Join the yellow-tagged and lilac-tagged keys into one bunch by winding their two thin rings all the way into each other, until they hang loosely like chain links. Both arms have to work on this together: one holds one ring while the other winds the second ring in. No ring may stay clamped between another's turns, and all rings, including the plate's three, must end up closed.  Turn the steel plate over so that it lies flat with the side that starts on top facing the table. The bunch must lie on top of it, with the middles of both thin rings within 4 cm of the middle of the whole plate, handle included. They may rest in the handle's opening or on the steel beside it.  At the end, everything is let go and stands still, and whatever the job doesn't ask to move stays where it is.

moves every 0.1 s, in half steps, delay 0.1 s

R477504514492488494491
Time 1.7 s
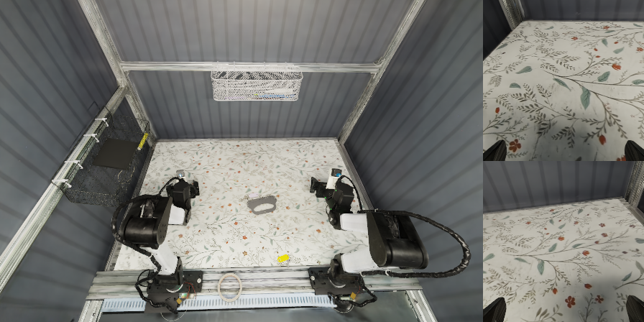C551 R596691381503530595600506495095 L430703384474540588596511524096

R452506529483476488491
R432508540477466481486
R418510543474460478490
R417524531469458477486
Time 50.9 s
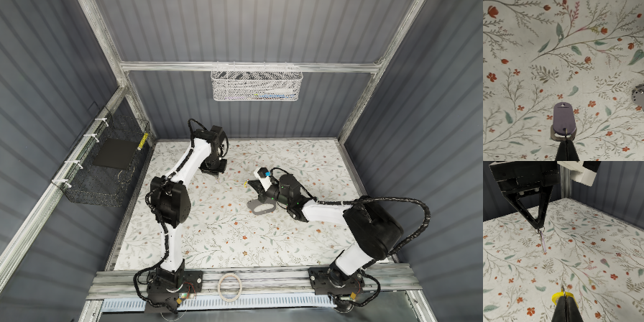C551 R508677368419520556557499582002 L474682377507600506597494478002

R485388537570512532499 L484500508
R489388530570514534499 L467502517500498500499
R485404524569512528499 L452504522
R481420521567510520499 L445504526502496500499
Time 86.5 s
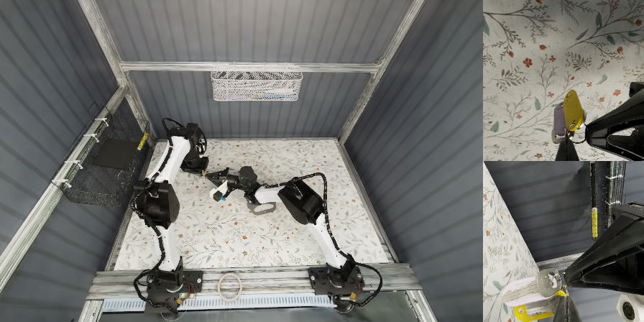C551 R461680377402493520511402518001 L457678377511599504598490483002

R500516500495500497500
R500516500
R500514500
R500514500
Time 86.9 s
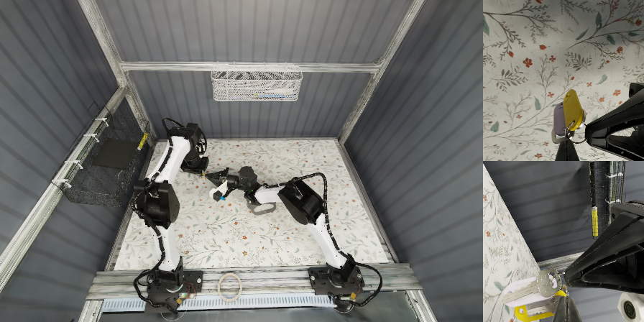C551 R461680377402493520511402519001 L457678377511599504598490483002

R500514500
R500514500
R500512500
R500512498
R500514498
R500514498
R497516497
R497516497
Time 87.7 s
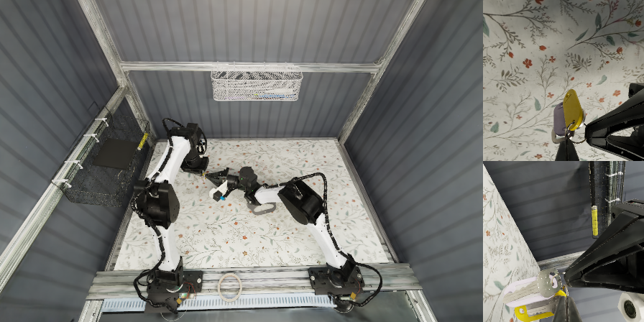C551 R461680377403493521512402519001 L457678377511599504598490483002

R497516497
R499516496
R499516496
R499516496
R497516497
R497514497
R497514497
R497514497
R500514498
R500514498
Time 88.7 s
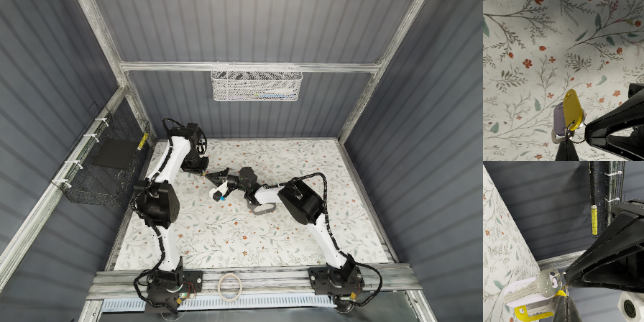C551 R461680377403492521512402519001 L457678377511599504598490483002

R497514497
R497512497
R497512497
R498512499
R497514497
R495514497
R495516497
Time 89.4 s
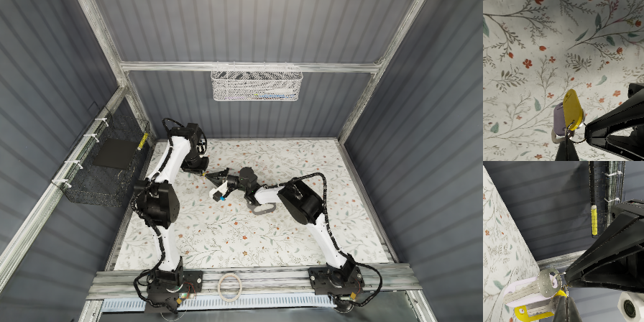C551 R461680377403492521512402518001 L457678377511599504598490483002

R495518497
R495518497
R495518497
R495518497
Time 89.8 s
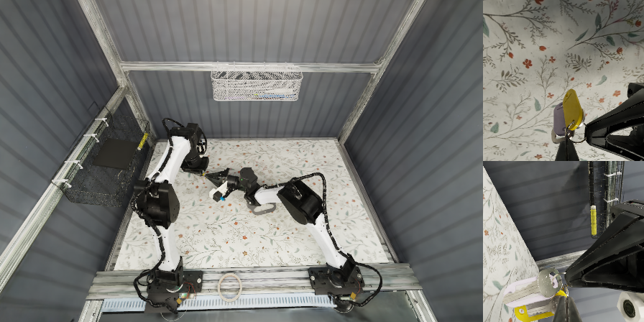C551 R461681377403491521513402518001 L457678377511599504598490483002

R495518497497498497500
R495518497495498497500
R495518497495498495500
R495516497495498495500
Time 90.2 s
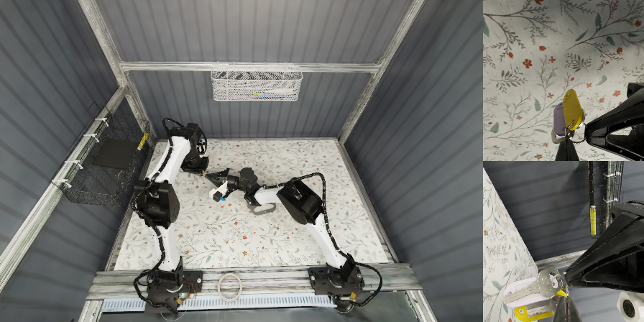C551 R461681377403491521513402518001 L457678377511599504598490483002

R495518497495498495500
R495518497495498495500
R495518497495498495500
R495518497490496492500
R493518498485494489500
R493518496482494484500
R493518496477492481500
R497520495472492480500
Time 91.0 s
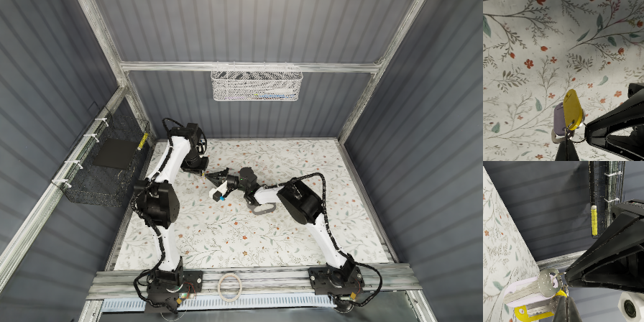C551 R461681377403492521512403519001 L456679377510599504598491483002

R497520495470490479500 L504496499
R499520494475490482500 L504498499
R500520494480492485500 L506496499
R502520493483494488500 L508496498
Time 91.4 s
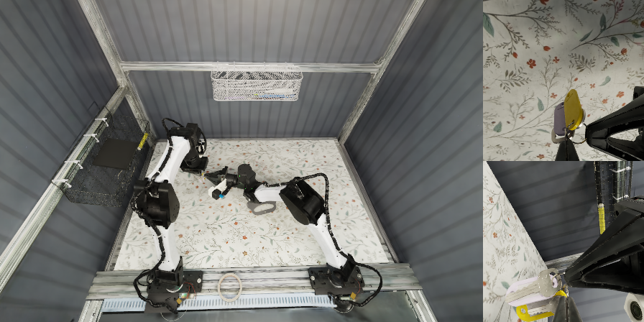C551 R460681377402498520507403525001 L456679377509599504598491483002

R502520491485494489500 L508496498
R502520491485494489500 L508496498
R502520493485494489500 L508496498
R502520493485494489500 L508496498
R502520493485494489500 L506496499
R502520493487494491500 L506498499
R502520493487494491500 L506498499
R500520494491496496500 L506496499
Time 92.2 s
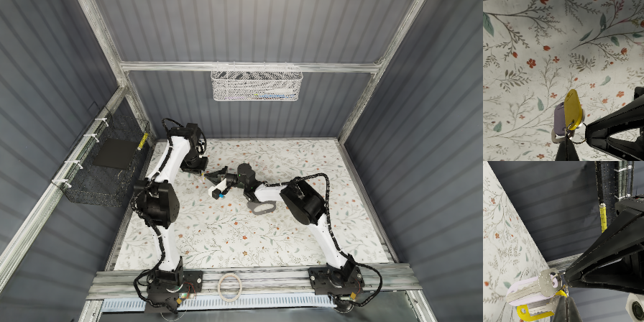C551 R460681377402499520506404527001 L456679377509599504598491483002

R500522492496498499500 L506498499
R500522492501500504500 L506498499
R500522492506502509500 L506498500
R498522492509504510500 L504498499
R496522493511506512500
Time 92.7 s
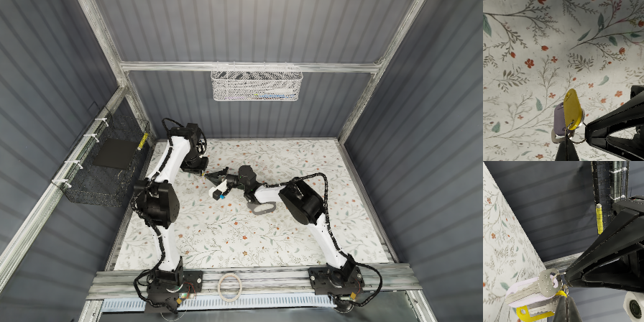C551 R461681377402494521510403524001 L456679377510599504598491483002

R496522491511506512500
R494520491513504511500
R494520491513504511500
R493520489513504511500
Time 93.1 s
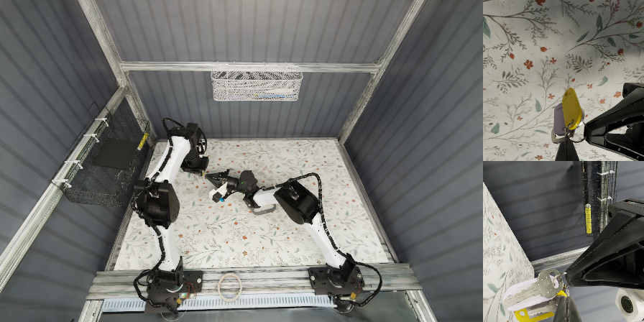C551 R461681377404484523520403516001 L457679377511599505598490483002

R491520490513502511500
R489520490515502511500 L496498499
R490518492510500506500 L496498499
R490518492 L496498499
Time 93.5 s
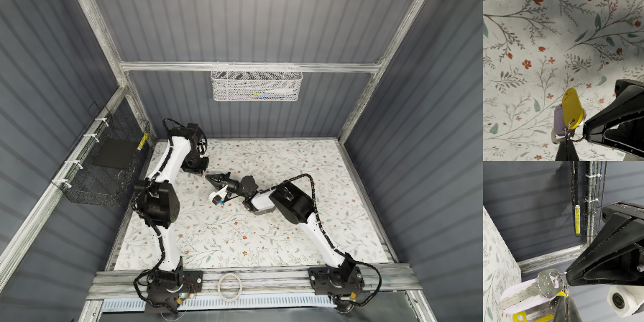C551 R461682377407474525529404508001 L457679377511599504598490483002

R490516492 L496498499
R488518493500498494500 L496498499
R488518493500496494500 L496498499
R488516493500496494500 L496498499
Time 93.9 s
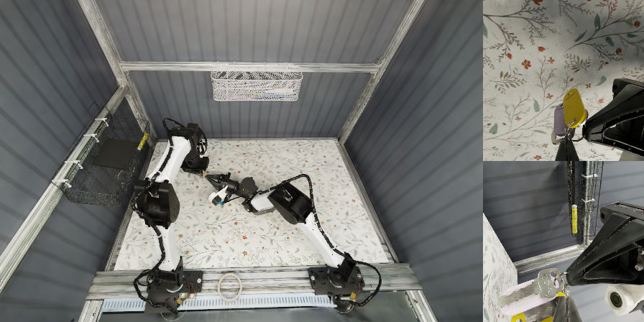C551 R461682377407472525530405507001 L457679377511599504598489483002

R488518493500496494500 L496498499
R488518493500496494500 L496498499
R488518493500496494500 L496498499
R488518493500496494500 L496500499
R488518493500496492500 L496500501
R488518493500496492500 L496500501
R488518493495496489500 L496500501
R488518493490494484500
R488518493484492479500
R488518493481490474500
R490518492477490473500
R490518492477490473500
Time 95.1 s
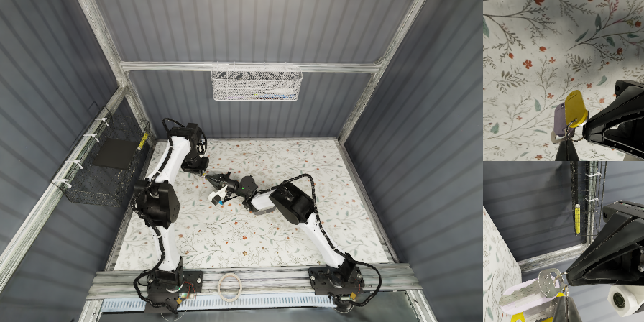C551 R461682377406477526527404510001 L457678377511599505598490483002

R492518492475488473500
R492518494475488473500
R494518493473486474500 L505500503
R497518495471486474500 L507500504
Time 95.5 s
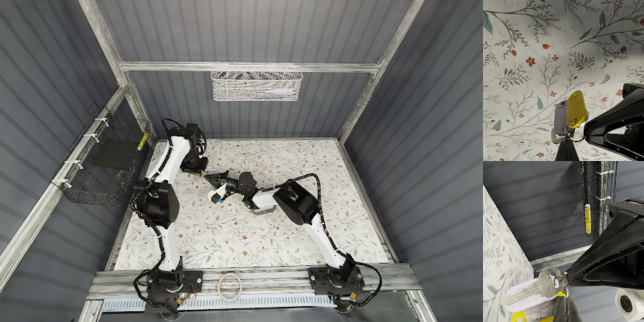C551 R460681377404485525519403516001 L456678376510599504598491483002

R499518496471486474500 L507498504
R499518496469488475500 L507498504
R499518496474490480500 L508498506
R499520496480492485500 L508498506
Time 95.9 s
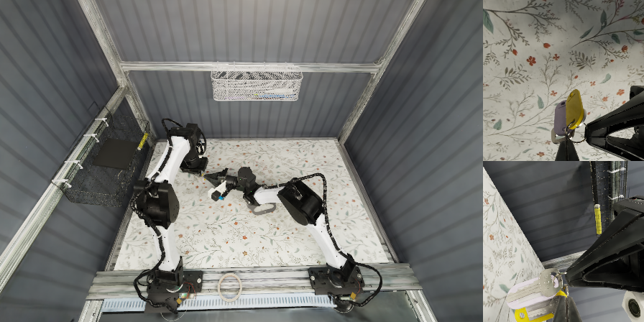C551 R460681376402495521510404525001 L455679376509600504598491483002

R499520494483494488500 L508498506
R499520496485494489500 L510498506
R499520496485494489500 L510498506
R499520496485494489500 L510498506
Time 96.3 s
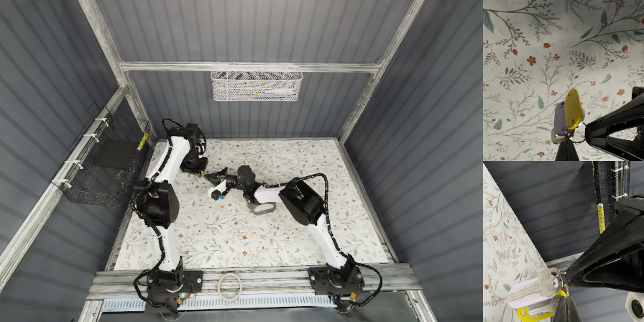C551 R460681377402497521509404527001 L455679376509600504598492483002

R501520496485496489500 L510498506
R501520496487496489500 L510498506
R501520496487496489500 L510498506
R500520494487496489500 L510498506
R502520493477496491500 L509498504
R504520493467496494500 L507498504
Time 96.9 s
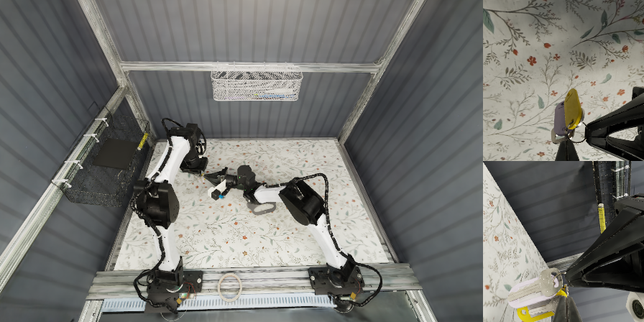C551 R460681377402497520508404528001 L455679376509600504598492483002

R506520492460498496500 L509498504
R508520492456498497500 L507498504
R510522489453498495500 L508498506
R510522491454500497500 L506500507
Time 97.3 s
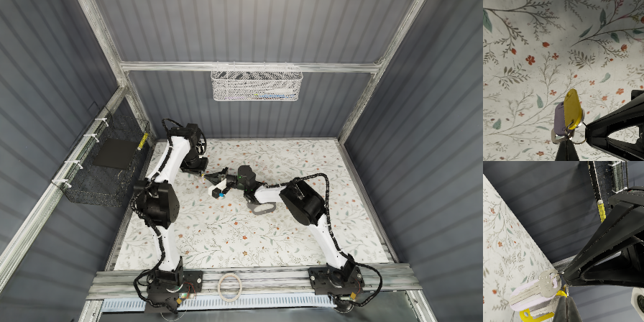C551 R460680376402498521510408538001 L456679376510599503598491483002

R508522492462500495500 L504498507
R506522492471498493500 L500500508
R504522491480496493500 L498500509
R502522491483496492500 L498500509
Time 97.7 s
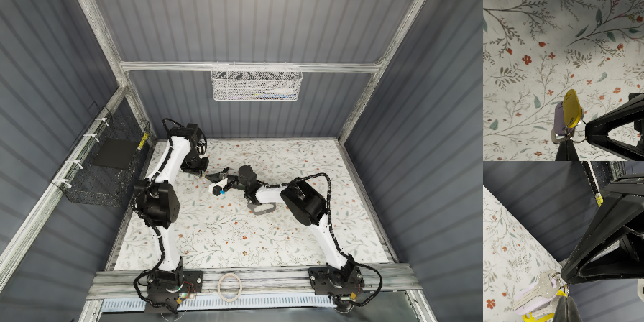C551 R461680376403498522513413548001 L457678376511599503598490483002

R501522489485496491500 L498500509
R501522489485496491500 L498500509
R501522489487494491500 L498500507
R501522487487494491500 L498500507
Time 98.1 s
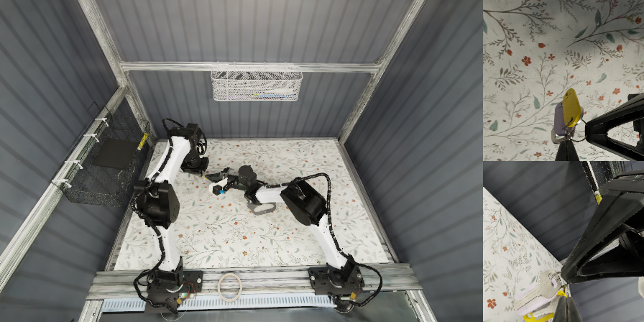C551 R461681377403498523513414549001 L457678376511599503598490483002

R501522487487494491500 L497500505
R500522485487494491500 L497500505
R500522485487494491500 L497500505
R500522485487494491500 L497500503500500502506
R500522485487494491500 L497500503
R500522484487492491500 L497502503
R500524484487492491500 L496502501
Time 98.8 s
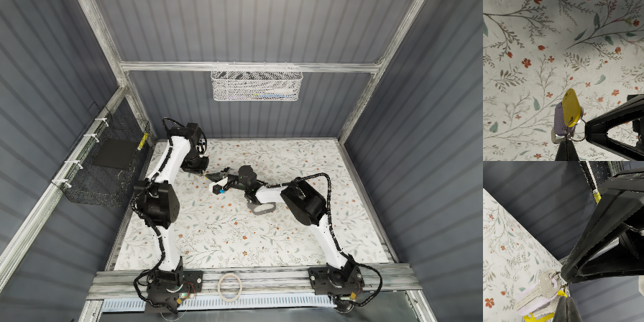C551 R462680377403498524514414549001 L457678377511599504598489483002

R499524482487492491500 L496504501
R499524482487492491500 L496504501
R499526482487492489500 L496504499
R499526482487490489500 L496504499
R499526482487490489500 L496504499
R499526482487490489500 L496504499
R499526482487490491500 L496504499
R499524482487490491500 L496504499
R499524482487490491500 L496502499
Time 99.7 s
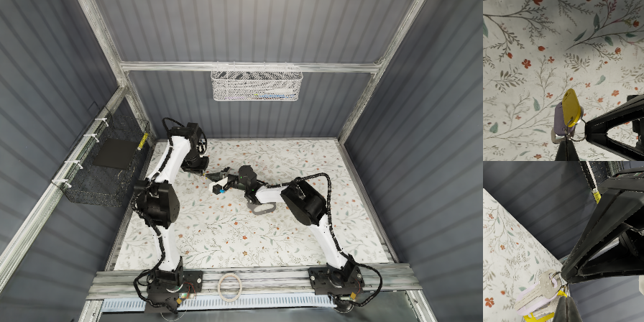C551 R462680377403498524514414550001 L457678377512599504598489483002

R499524482487490491500 L496502499
R499524482487490491500 L496502499
R498522482490486484500 L496502499
R498520484493482479500 L496502499
R498520484494478475500
R500518484497474472500
R499516482498474469500 L499500496
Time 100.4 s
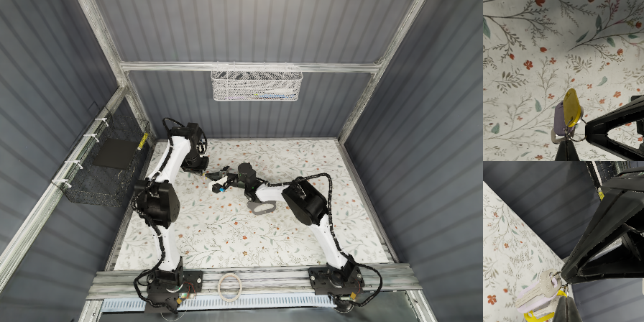C551 R461680378402503522509414550001 L457678377511599505598490483002

R501516481498472469500 L500500494
R501516479498474469500 L502500493
R503516479498474469500 L502500493
R503516481500476469500 L504500493
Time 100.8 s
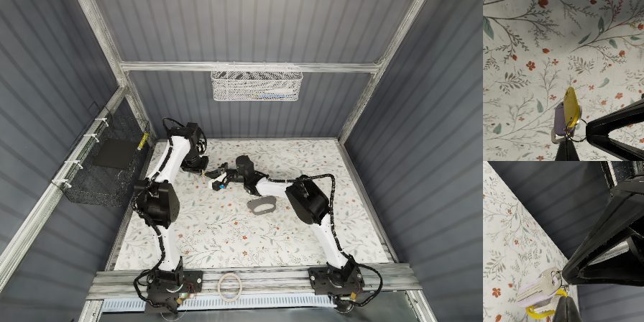C551 R461680379402513513496413549001 L456678378510599505598491483002

R505516480500476469500 L506500492
R505516480498480476500 L506500492
R507518480498486482500 L506500492
R507518480497488488500 L506500492
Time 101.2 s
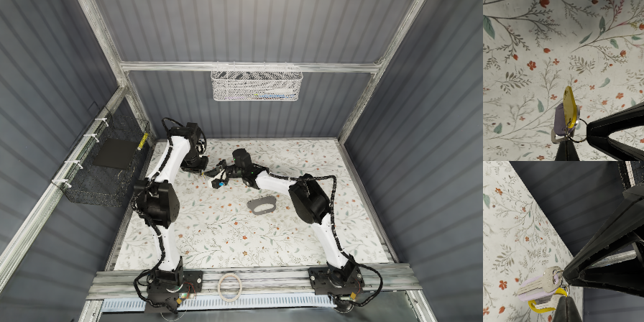C551 R460680379403523507483413547001 L456678378510599505598491483002

R506518482496490491500 L507500494
R506518484496492491500 L506498499
R506518484496494493500 L506498499
R507516486496494493500 L506498499
